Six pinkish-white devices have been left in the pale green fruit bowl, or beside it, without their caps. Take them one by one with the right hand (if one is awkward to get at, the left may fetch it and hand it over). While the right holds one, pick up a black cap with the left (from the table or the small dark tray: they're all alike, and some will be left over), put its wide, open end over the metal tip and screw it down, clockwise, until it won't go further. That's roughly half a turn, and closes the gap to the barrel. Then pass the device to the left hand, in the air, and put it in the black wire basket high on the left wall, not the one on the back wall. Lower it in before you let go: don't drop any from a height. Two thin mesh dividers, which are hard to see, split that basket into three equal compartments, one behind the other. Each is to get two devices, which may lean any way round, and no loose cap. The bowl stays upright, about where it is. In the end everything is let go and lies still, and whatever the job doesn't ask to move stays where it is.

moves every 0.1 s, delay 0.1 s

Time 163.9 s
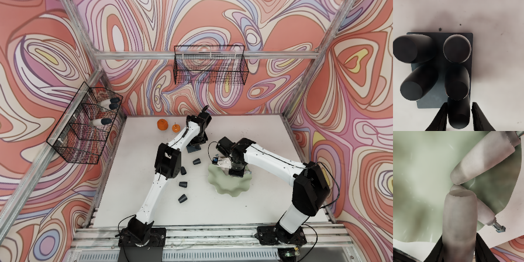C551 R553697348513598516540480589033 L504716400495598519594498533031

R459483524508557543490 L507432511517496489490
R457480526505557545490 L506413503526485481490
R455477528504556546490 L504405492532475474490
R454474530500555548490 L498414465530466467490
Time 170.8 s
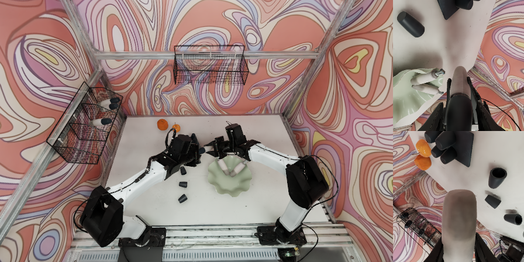C551 R515685373422555529519566427033 L508677364553560560496431573042

L501496495501503496500
L501496495502503497500
L501496495502503497500
L501496495502502497500
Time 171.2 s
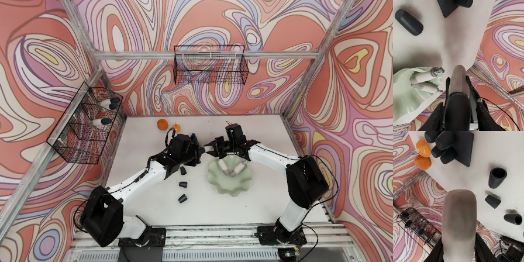C551 R515685373422555529519566427033 L508677364554560559495432573042

L501497495502502497500
L501498496501502498500
L501499498
hold
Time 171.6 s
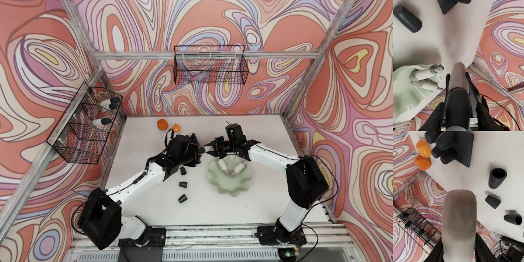C551 R515685373422555530519566427033 L508676363556558559495431572042

hold
hold
hold
L499501500500500500495
L499501500500500500495
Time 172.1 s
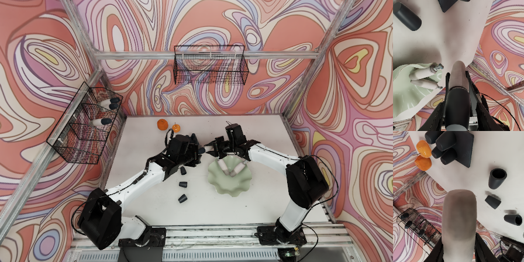C551 R515685373422555530519566427033 L508676363557557559495431572038

L500501500500500500489
L500500500500500500489
L500499500500500500489
L500499500500500500489
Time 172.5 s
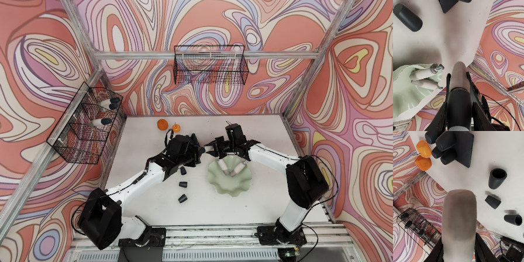C551 R515685373422555530519566427033 L508677363557557559495431572031

L500499500500500500495
L500499500500500500495
L500499500500500500495
L500500500500500500505
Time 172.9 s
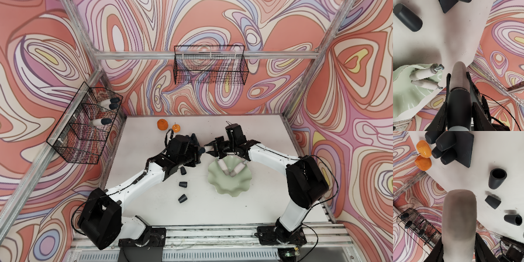C551 R515686373422555530519566427033 L508677363557558559495431572031

R497499497 L505501505
R495498494 L509503511499500501500
R496499495 L508503511500501502500
R496499494499499500490 L508502509502503503500
R492496491498495501490 L506500506512512513500
R490494490497493500490 L506500505520521522500
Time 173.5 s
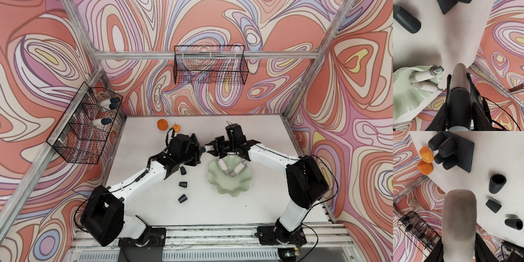C551 R516686375424556533518567428033 L509677364556558559499430571031

R490494489496493499490 L506500505532532534500
R489494488496492499490 L506500505540541543500
R491496490495492499490 L507502503545545548500
R492497492494492500490 L508503502547547550500
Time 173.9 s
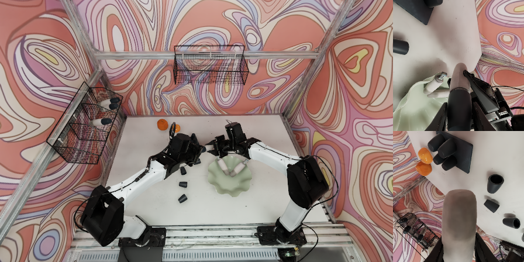C551 R517685374426560531522565427033 L509676365557558559544419537031

R492498492494492500490 L508503502547548551500
R492501491493492500490 L506505502547547552500
R493503492493492499490 L505506502546547552500
R494504492493492499490 L504507501546546553500
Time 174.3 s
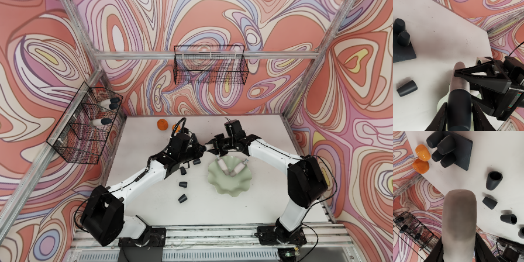C551 R516683374427562527526563426033 L510675366557556560580446475031

R494504492493492499490 L504508501546546553500
R494504492493492499490 L504508501547547553500
R494504491492492499490 L502517497545548554500
R495504491492492498490 L500525494543548555500
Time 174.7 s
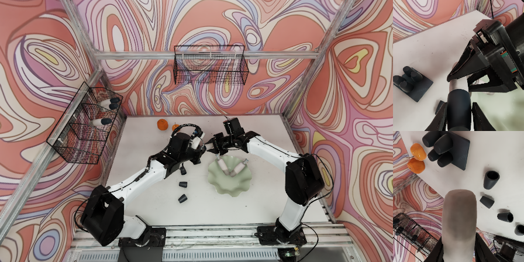C551 R516683375428565523530560426033 L510674366557556561566513426031

R495505490492492498490 L500525494544548555500
R496506489491492498490 L501525493545550557500
R497509486490492498490 L502526491546553559500
R497510487489492498490 L503524491547555560500
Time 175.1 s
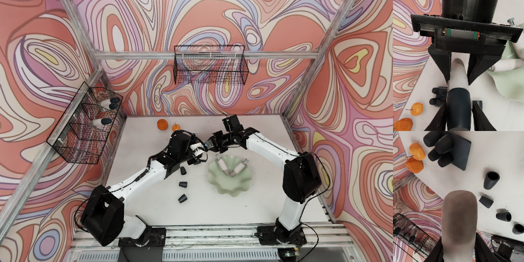C551 R516682375429567521533558425033 L509675367555555563526560424032

R496509488490492498490 L504522491546555559500
R496511488489492498490 L505524489547557561500
R496513488491493498490 L506524487540552555500
R496514489492493499490 L507525486532546547500
